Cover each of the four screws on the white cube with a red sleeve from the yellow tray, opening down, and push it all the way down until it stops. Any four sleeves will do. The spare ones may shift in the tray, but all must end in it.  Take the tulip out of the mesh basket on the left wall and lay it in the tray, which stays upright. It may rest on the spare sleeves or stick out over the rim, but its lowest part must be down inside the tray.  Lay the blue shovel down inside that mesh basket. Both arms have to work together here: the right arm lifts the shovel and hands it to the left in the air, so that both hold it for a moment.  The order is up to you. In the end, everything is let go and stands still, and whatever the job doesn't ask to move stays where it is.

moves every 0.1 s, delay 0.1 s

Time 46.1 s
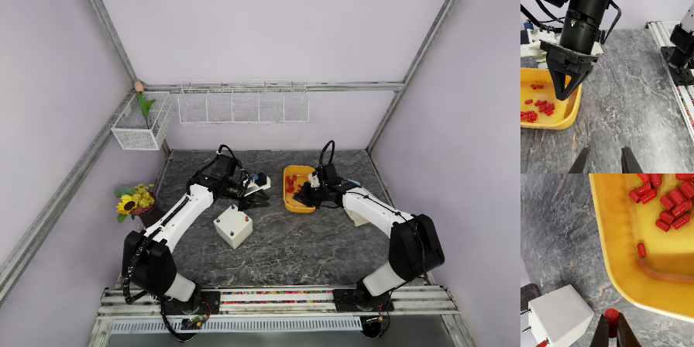C551 R535688372438571533571569484009 L505662348587549498499497400021

R479470491530475511500
R478470491531475511500
R478469490532475511500
R479468490532475511500
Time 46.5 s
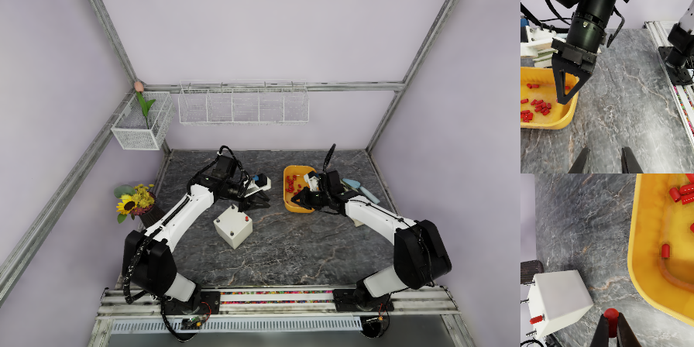C551 R531686368428561533567573511009 L505663347587549497499496400021

R479468489532475511500 L500498501
R480467488532475510500 L500497501
R480468486532475510500 L500497501
R480468485533475510500 L500497501
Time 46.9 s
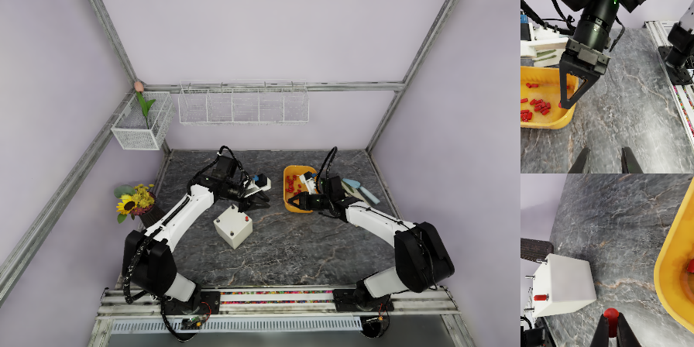C551 R527683365419550530559572538009 L505663347587549497498496400021

R481469483534476510500 L500498501
R481470482534477510500 L499498501
R481469481535478510500
R481468481535478511500
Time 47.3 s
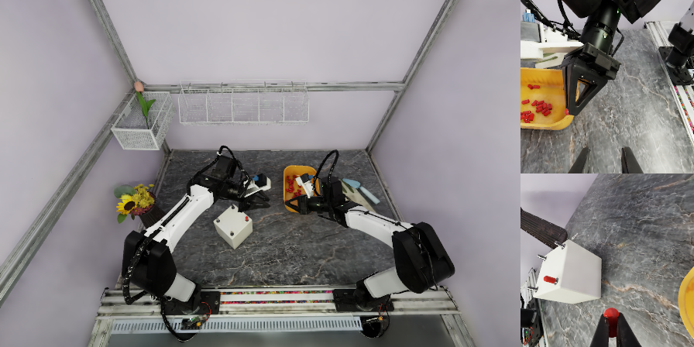C551 R523681360412540526547563562009 L505663347587549497498497400021

R482468481536478511500
R483469481536479510500
R483472480535479510500
R484476479534479509500
